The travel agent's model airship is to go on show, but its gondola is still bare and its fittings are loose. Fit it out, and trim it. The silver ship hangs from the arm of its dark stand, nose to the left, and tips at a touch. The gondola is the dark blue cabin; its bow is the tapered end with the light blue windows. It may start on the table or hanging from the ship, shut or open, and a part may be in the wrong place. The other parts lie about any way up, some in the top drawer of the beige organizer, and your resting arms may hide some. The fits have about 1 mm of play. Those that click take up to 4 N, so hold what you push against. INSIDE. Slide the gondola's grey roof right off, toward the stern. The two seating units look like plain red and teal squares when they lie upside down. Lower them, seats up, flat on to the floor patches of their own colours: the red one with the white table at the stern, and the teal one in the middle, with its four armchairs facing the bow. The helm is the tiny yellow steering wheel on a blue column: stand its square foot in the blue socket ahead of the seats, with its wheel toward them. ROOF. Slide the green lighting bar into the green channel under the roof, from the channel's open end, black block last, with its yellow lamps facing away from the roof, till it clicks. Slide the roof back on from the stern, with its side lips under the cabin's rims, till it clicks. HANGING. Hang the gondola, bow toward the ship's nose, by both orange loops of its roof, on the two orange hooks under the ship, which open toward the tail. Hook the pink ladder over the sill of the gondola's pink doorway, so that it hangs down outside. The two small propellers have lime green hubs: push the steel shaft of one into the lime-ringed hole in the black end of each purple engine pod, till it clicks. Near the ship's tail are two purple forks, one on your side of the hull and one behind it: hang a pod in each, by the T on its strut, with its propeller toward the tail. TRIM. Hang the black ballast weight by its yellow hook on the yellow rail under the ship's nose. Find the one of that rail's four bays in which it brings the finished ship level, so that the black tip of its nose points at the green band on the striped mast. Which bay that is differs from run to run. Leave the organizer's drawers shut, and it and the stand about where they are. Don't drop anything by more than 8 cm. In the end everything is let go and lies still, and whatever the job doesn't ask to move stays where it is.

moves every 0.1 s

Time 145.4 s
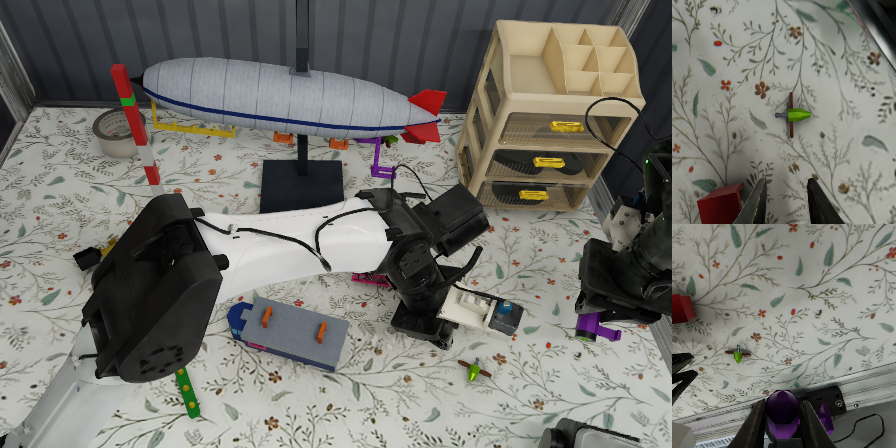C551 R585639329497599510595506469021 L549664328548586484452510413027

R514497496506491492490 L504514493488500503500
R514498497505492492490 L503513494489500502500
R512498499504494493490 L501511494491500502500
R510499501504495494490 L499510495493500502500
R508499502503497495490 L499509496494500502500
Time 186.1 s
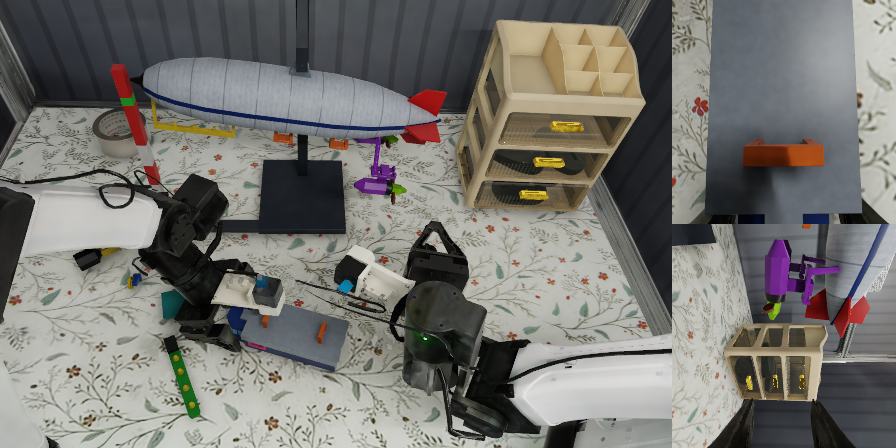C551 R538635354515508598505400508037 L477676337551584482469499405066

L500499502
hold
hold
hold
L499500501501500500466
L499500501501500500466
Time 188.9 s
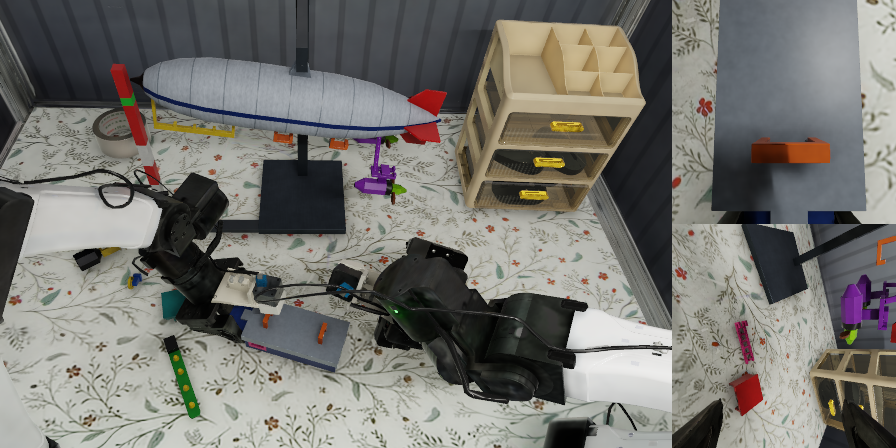C551 R527643342485558580531426560082 L477676337551584483469499405042

R477511481475490520500
R475510480476489521500
R473510481476489521500
R471510481476489522500
R472512481476488522500
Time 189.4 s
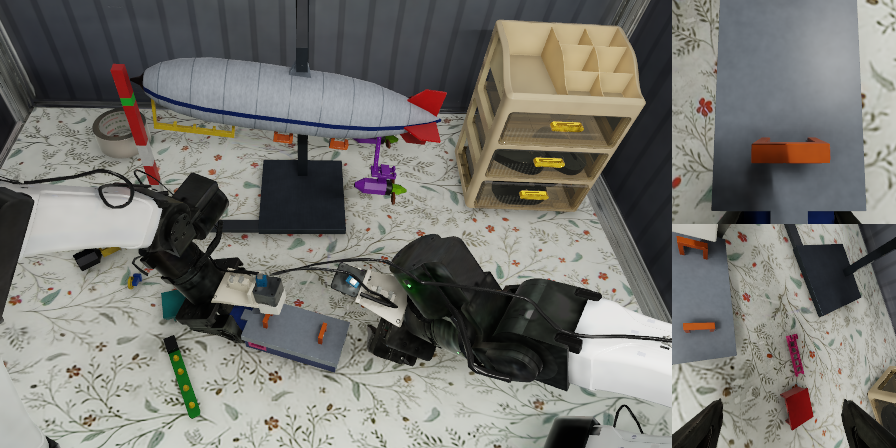C551 R522649337465573558536453580082 L477676337551584483469499405042

R471515480477488522500
R473518480478488521500
R475518481480489519500
R477512485483490518500
R478506488487491517500
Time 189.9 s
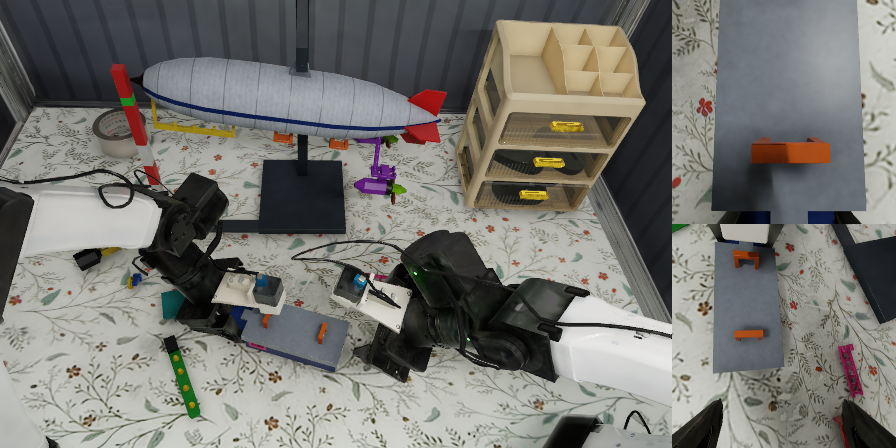C551 R517658331448578536535481592082 L477676337551584483469499405042

R481503490489492515500
R483501491491493513500
R485501492492494512500
R487501492493494511500
R488502492493495510500
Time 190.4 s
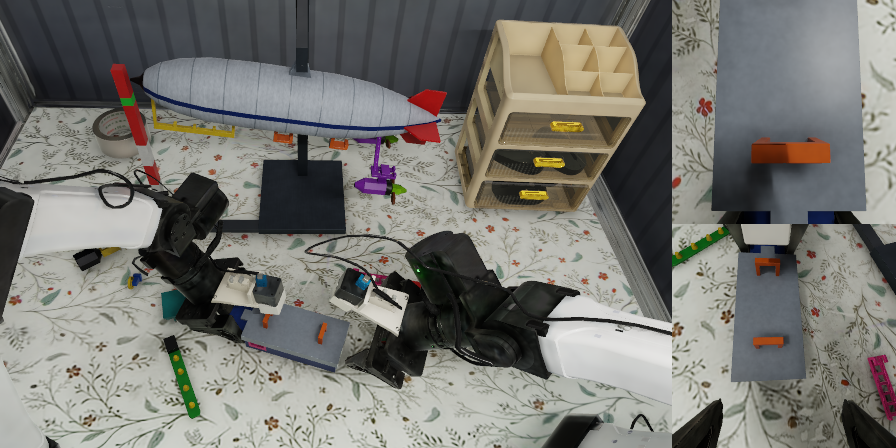C551 R514661329439575525532493595082 L477676337551584483469499405042

R489500494494495509500
R489498495495496507500
R491496496497497506500
R492495496498497505500
R493495497498498505500
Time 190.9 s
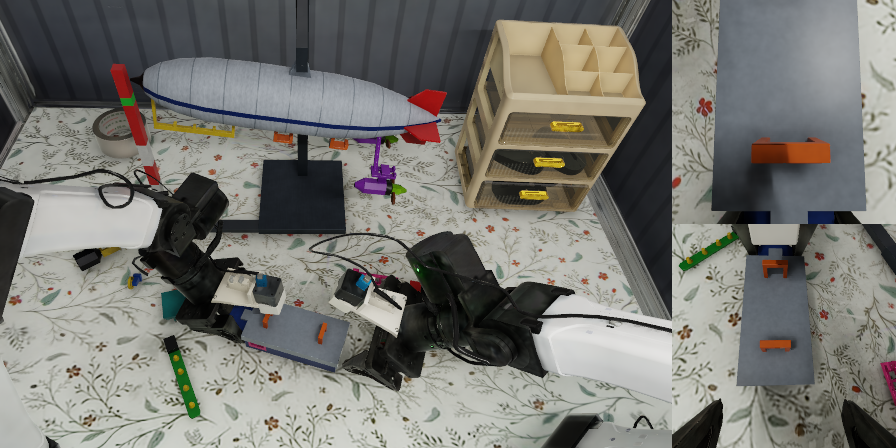C551 R513662328436574522530498595082 L477676337551584483469499405042

R493495497498498505500
R495496498498499504500
R497498498
hold
hold
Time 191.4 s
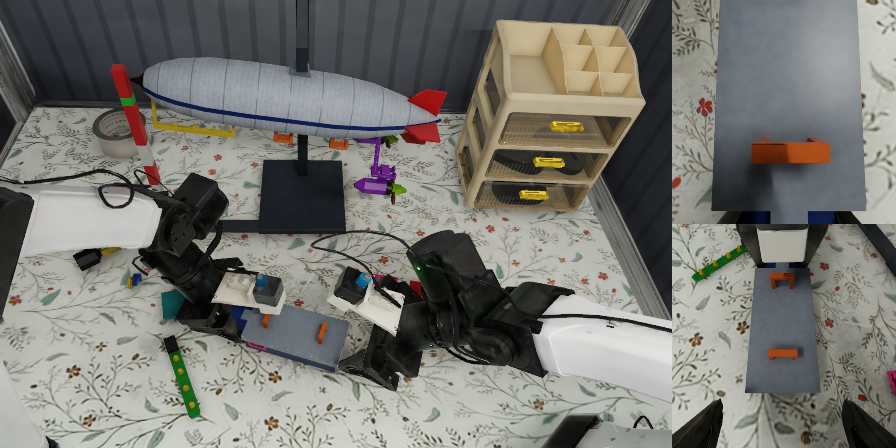C551 R512661328433572519528501596082 L477676337551584483469499405042

hold
hold
R496506502
R492511503
R489514504
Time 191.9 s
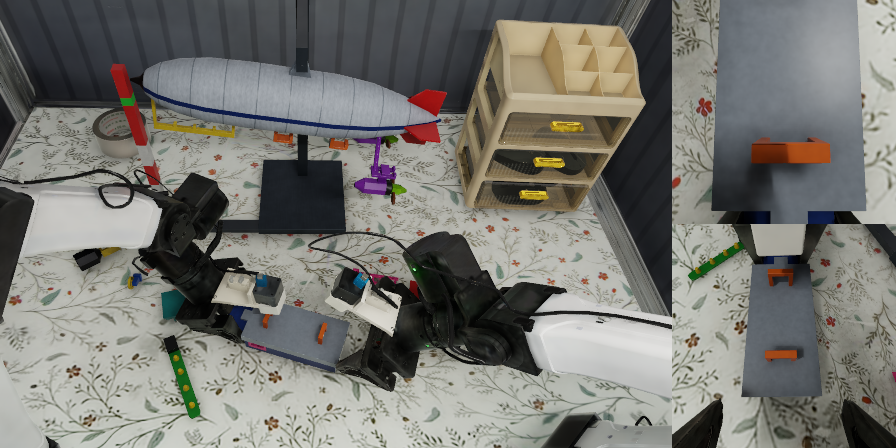C551 R511663328433572518529502596082 L477676337551584483469499405042

R489511504502500501500
R489506506503500502500
R492502506504500502500
R492501506503500501500
R492502504503500500500
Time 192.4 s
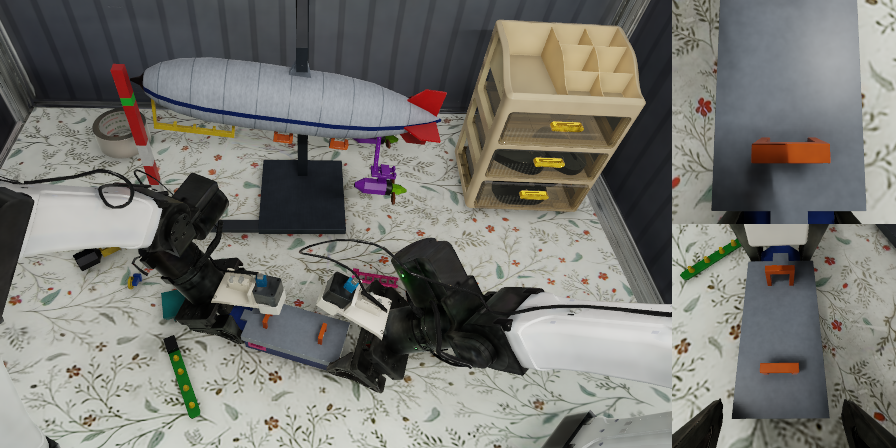C551 R508667329432571518528503596082 L477676337551584483469499405042

R492505503
R492505504
R493504505
R495501504
R497499503
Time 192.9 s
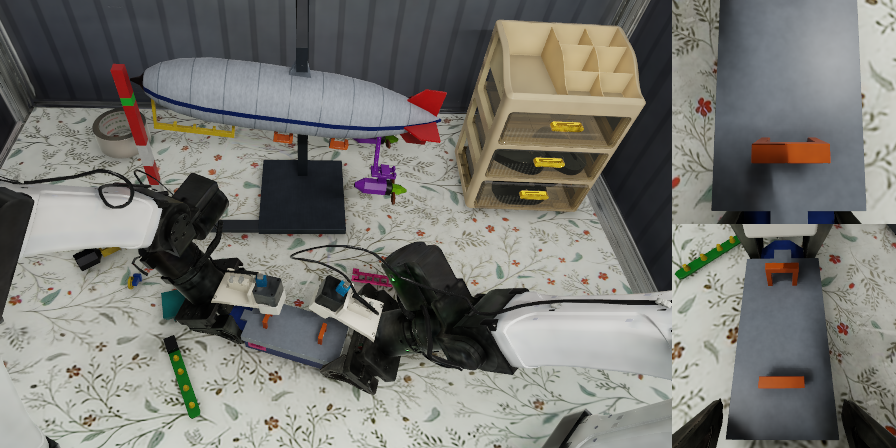C551 R506669329432571518528503596082 L477676337551584483469499405042

R498498503
R498499502
R499499502
R499499502
R500499502
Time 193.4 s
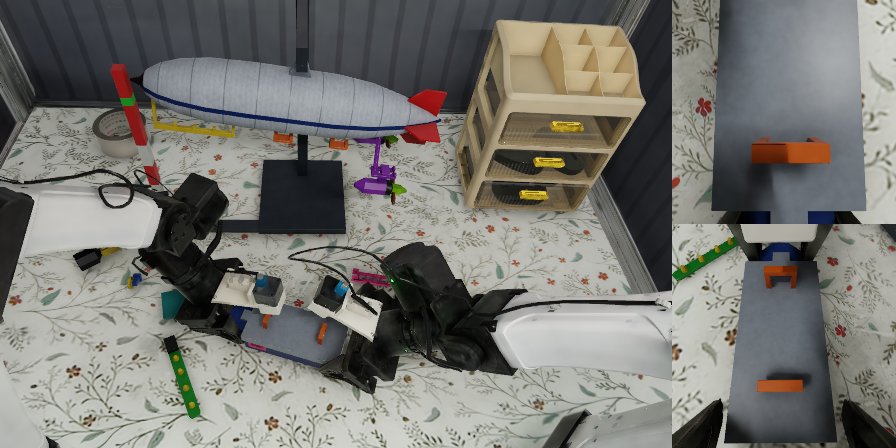C551 R506669330433571519528501596082 L477676337551584483469499405042

hold
hold
hold
hold
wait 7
R499499500500500501474
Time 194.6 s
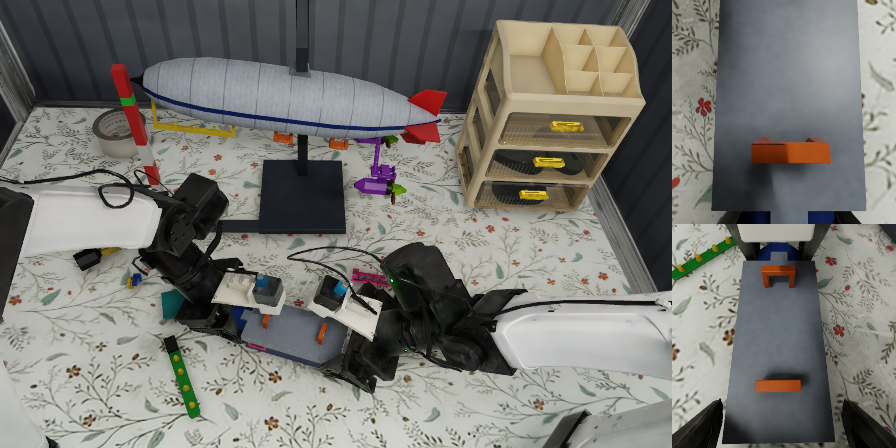C551 R506669330433572520529501596076 L477676337551584483469499405042

R499499500500500501474
R499499500500500501486
R500499501500500501491
R500500501500500501491
R500499501500500501491
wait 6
R502500499
R505500498
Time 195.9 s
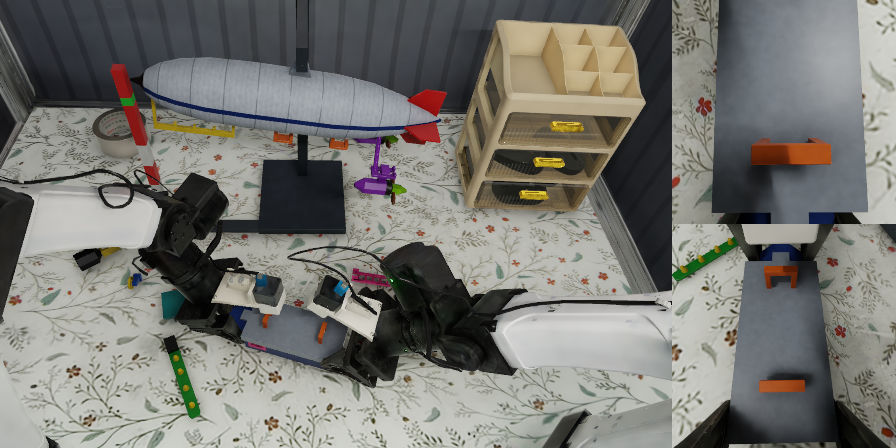C551 R506669330432571519528501596066 L477676337551584483469499405042

R505500498
R507500497
R509500497
R508500497
R510500497
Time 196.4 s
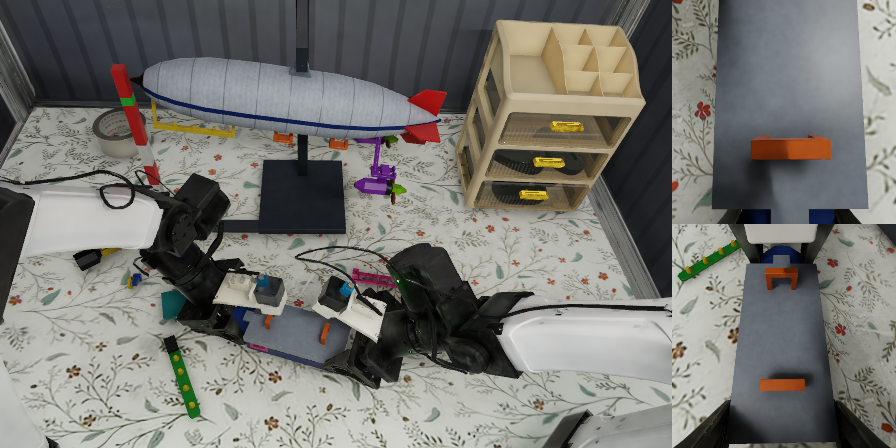C551 R507668329431570519528502596066 L478676337551584482469499405042

R512502497 L499501501
R512502497 L499501501
R512503497 L499501501
R512503497 L499501501
R511503497 L499501501
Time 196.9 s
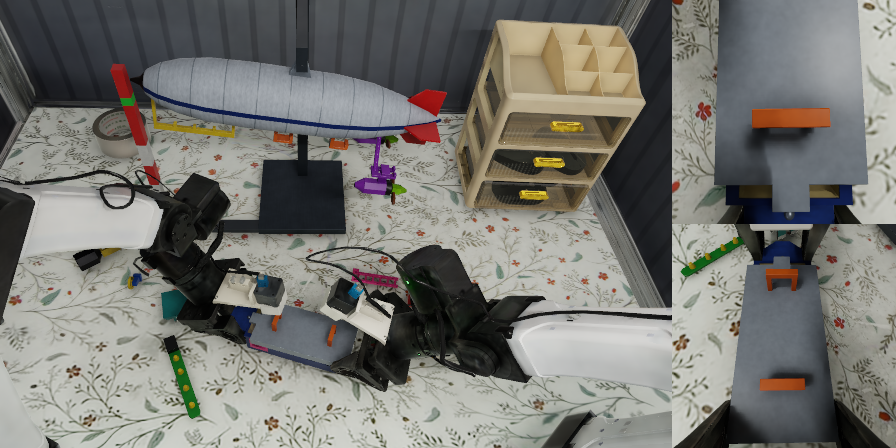C551 R509668328431570519528502596066 L478676337551584483469499405042

R511502497
R512502497
R511502497
R509503497
R506503498
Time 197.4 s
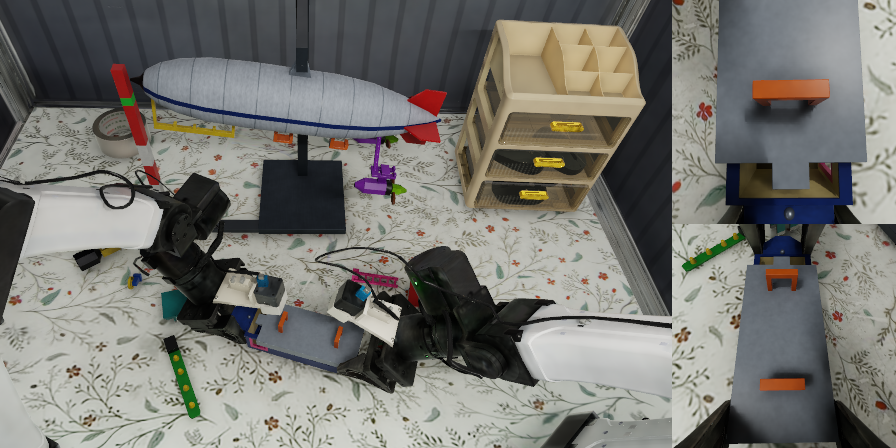C551 R511668328431570519528502596066 L478676337551584483469500405042

R505502498
R505502498
R505502498
R505503499
R504503499
R503503499
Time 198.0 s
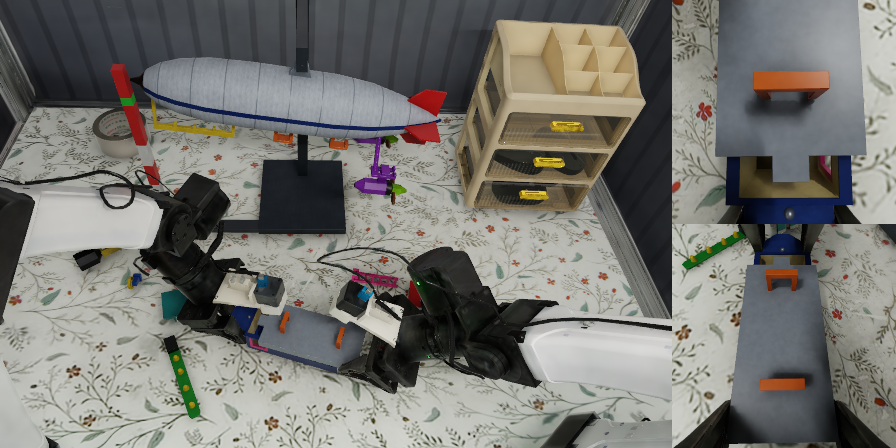C551 R512668328431570519528501596066 L478676337551584483469499405042

R502502499
R502503499
R502502500
R502502500
R502502500
R502502500
R502502500
R501502500
R501502500
R501502500
R501502500
R501502499
R501502500
R501502500
R501502499
R501502499
hold
R507502497
R514502495
R520502493500501500490
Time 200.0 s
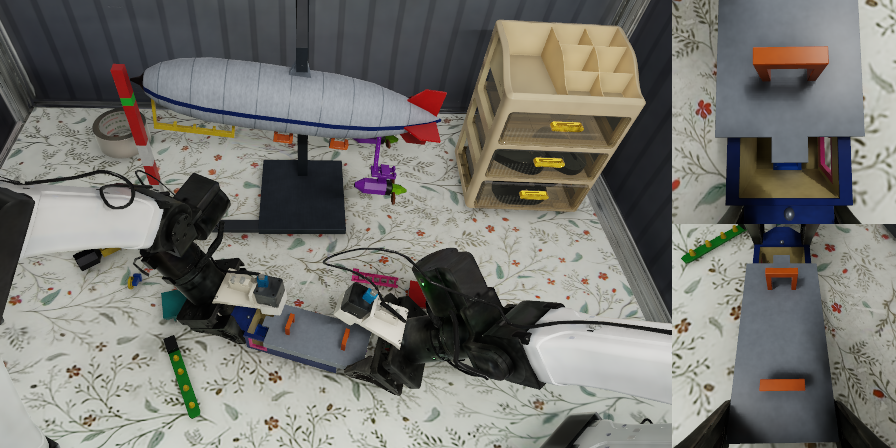C551 R514668327432571519528501596066 L478676337551584483469499405042

R522501492
R520501493
R519501493
R519501493502499501490
R520501493
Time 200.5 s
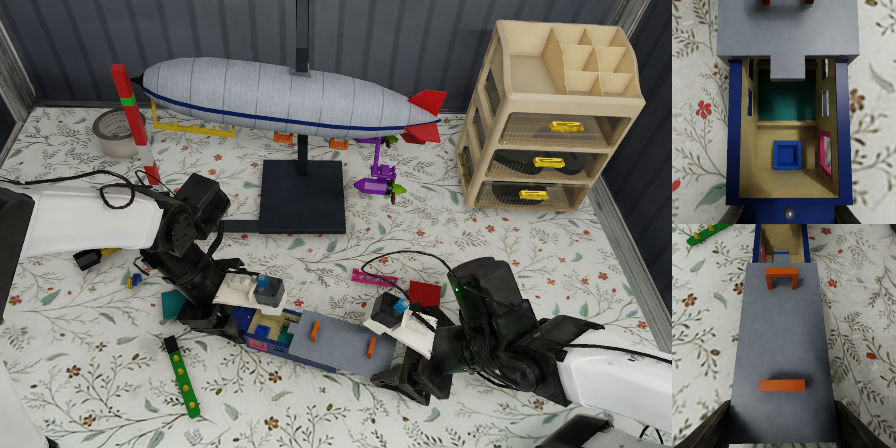C551 R523668324432570520529501596066 L478676337551584483469500405042

R520501493
R519501494501499501490
R519500494
R519500493
R519500493
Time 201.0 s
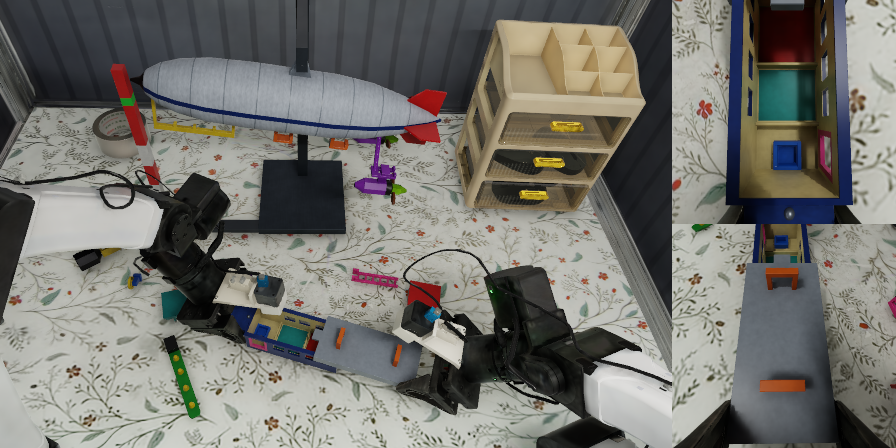C551 R531669322431570520530501596066 L478676337551584483469500405042

R519500493
R518500494
R515499495
R512499497503498501490
R506498498503498501490
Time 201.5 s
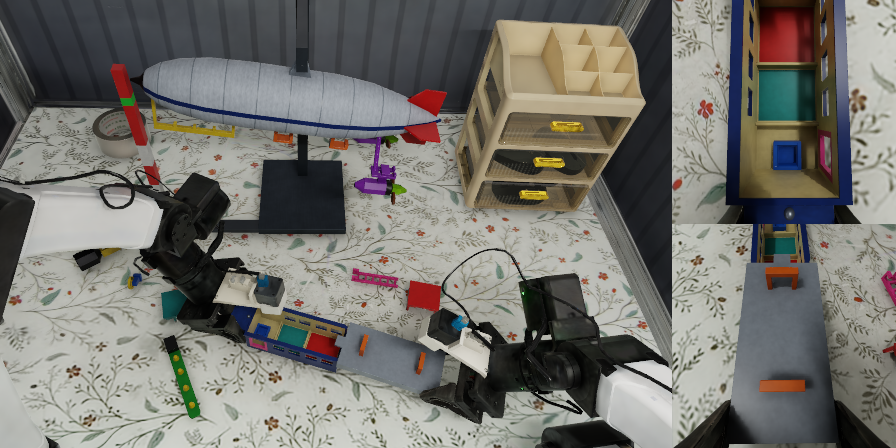C551 R539670320432570521532502595066 L478676337551584483469500405042

R504497499503498501490
R502495498503496502490
R503494498503496503490
R503493498504496504490
R500491498504495505490
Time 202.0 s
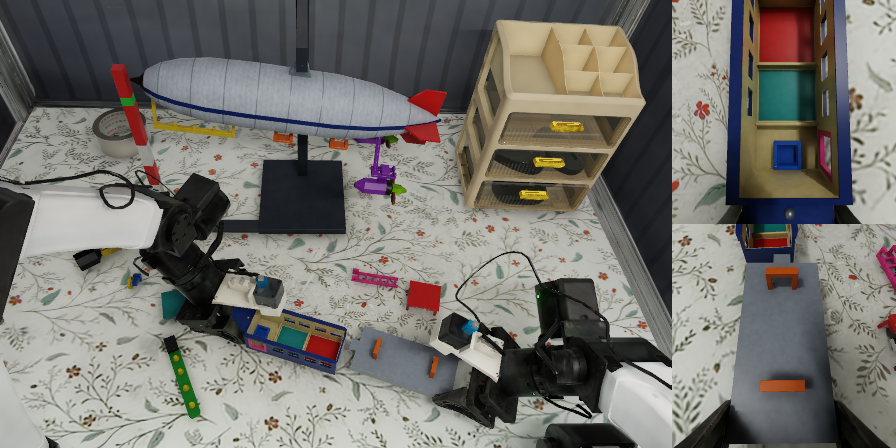C551 R544671319435573522534501594066 L477676337551584483468500405042

R496489499504494506490
R492488500504494506490
R491488501504495506490
R491487503504496506490
R491487504504496506490
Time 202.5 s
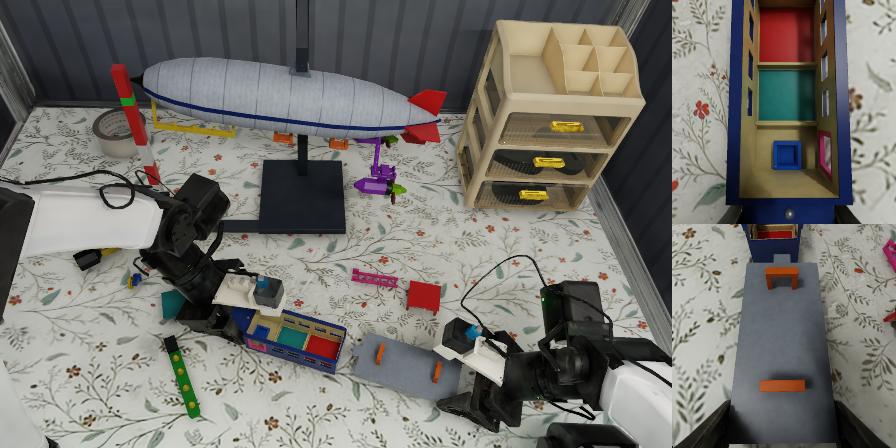C551 R545672318435573521533502595066 L477676337551584482468499405042

R491486504505496506490
R492488504504497506490
R494491503503497505490
R496495502502498503490
R498497502
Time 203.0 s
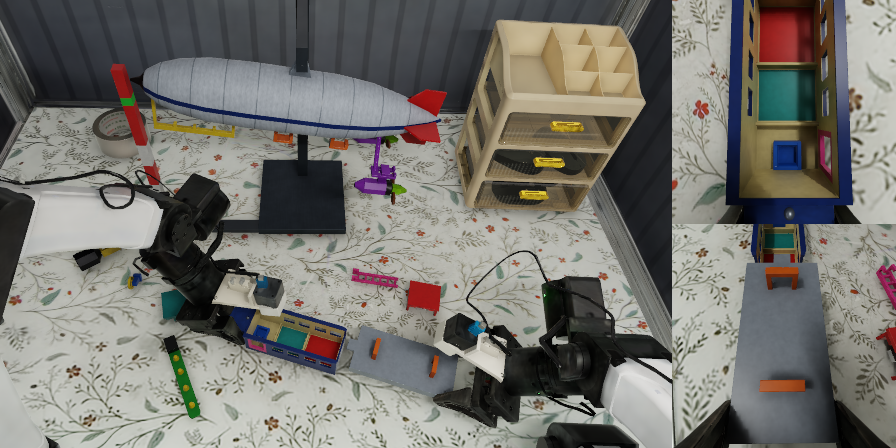C551 R543669318431569521530500596066 L477676337550584482469499405042

R499499502
hold
hold
hold
hold
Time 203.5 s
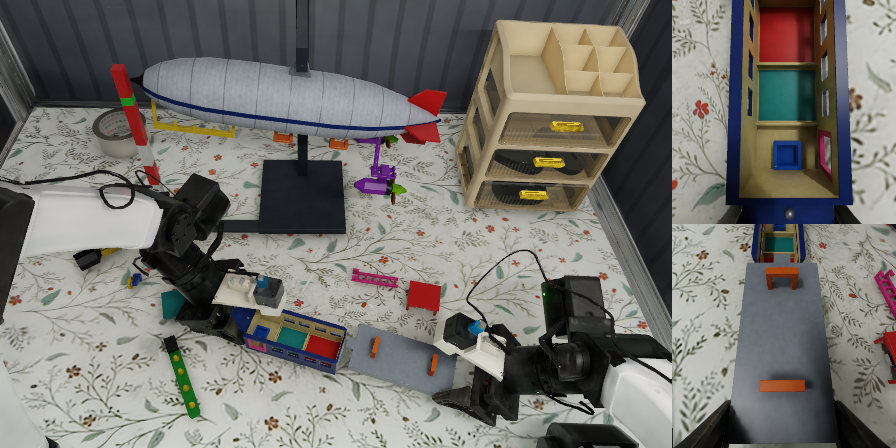C551 R542668319430568522529499596066 L477676337551584482469499405042

hold
hold
R508498500499502498490 L500500500500500500517
R516495501498504497490 L500500500500500500517
R522493510498507498490 L500500500500500500513
R523494516498509499490
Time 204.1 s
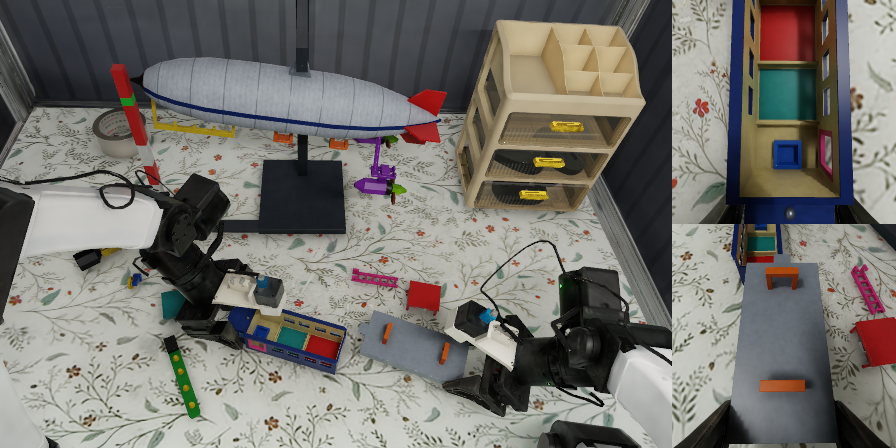C551 R547666323433569527536499593066 L477676337550585483469499405058

R523496521499510500490
R524495525500512500490
R521494524501511500490
R525494526502513500490 L498495501
R529495527501517500490 L496491501
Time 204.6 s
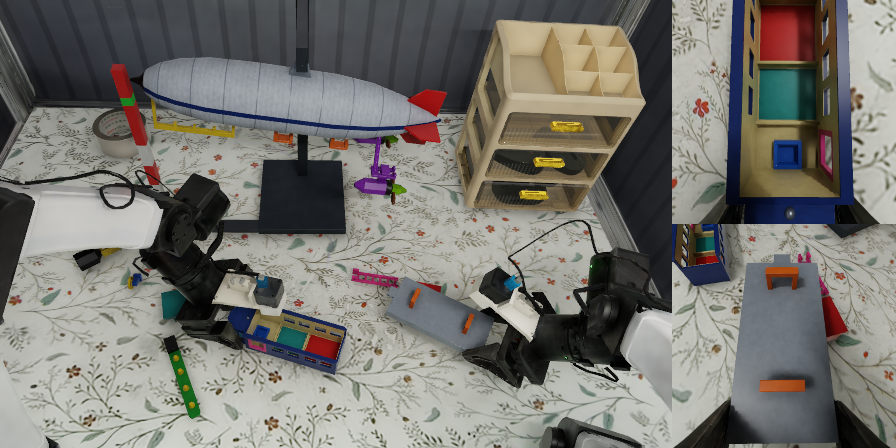C551 R557664333438570537550499586066 L477676337550585482469498405058

R527497523501516501490 L495490502
R530498523500518501490 L494485504
R534499523499520500490 L494480505
R529499519499517500490 L496480506503501498500
R533501518499519499490 L492473506503501498500
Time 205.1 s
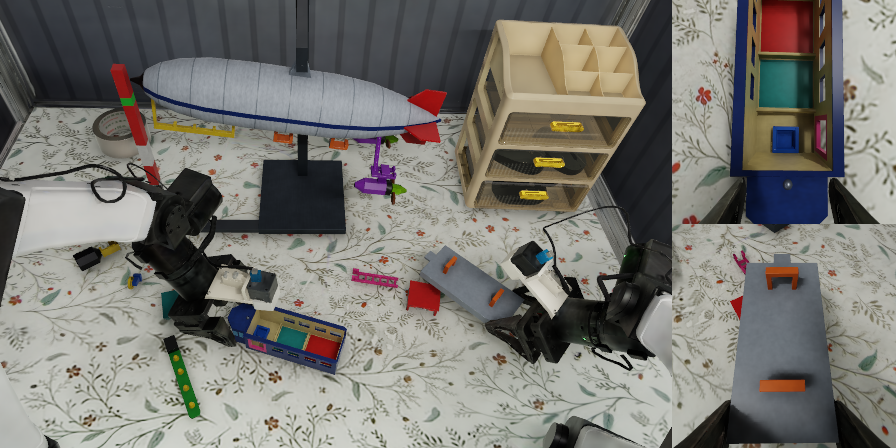C551 R567663342446569549568500573066 L475674337549585482470497405058

R538504517498521498490 L489468506503502498500
R532505513497518498490 L491471505503502498500
R533505511497518497490 L495478502502502498500
R533506508497518497490 L498486498
R535507506497519497490 L499489498
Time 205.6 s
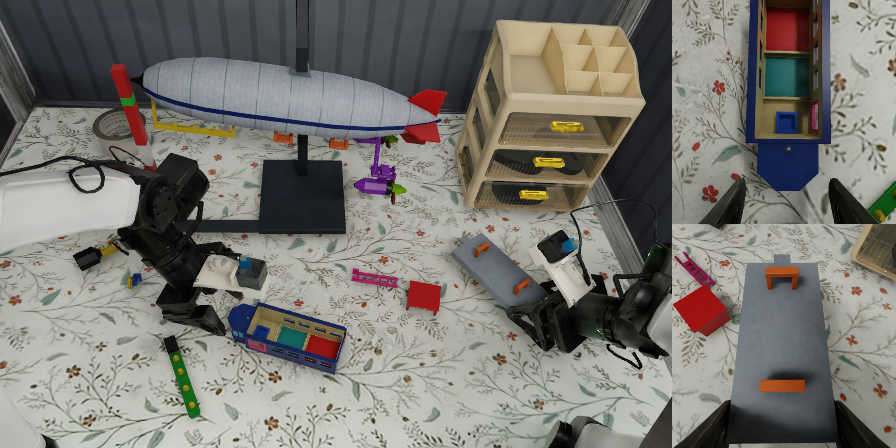C551 R578664347458570558582502557066 L472669338549585482470497405058

R526506504497514497490 L501489501
R522507502497512497490 L501489502502501498500
R520507500497511498490 L501490503503501498500
R521508498497511498490 L501492502
R519508497498510497490 L501496501
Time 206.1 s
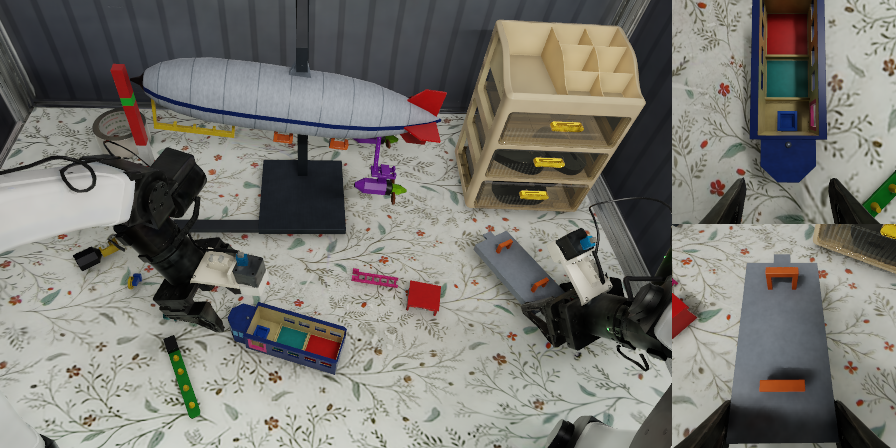C551 R585665349466571561589502546066 L472666339550585483469499405058

R517508497498509497490
R515509496497508498490
R514510495497508498490
R513511494496508499490
R510510495497507498490
